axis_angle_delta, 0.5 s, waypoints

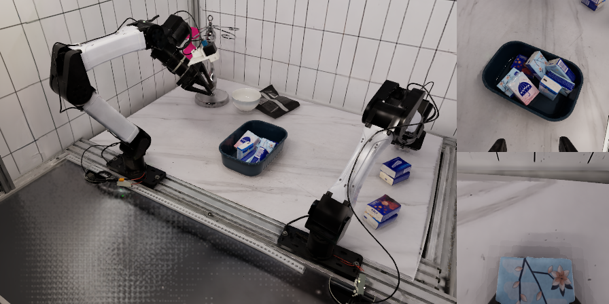R 606 -403 21, 75 1 -66, 1 -100 0, 41. L 209 155 246, 32 -69 -65, -91 -42 0, 42. Camera -589 -391 718, 69 41 -59, 52 -86 1

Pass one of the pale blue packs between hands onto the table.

right position: 0.0 0.1 0.1; rotation: 0.13 -0.43 0.90 0.4; gripper: 6.8
left position: 0.0 0.0 0.0; rotation: -0.36 0.70 0.62 0.2; gripper: 4.3
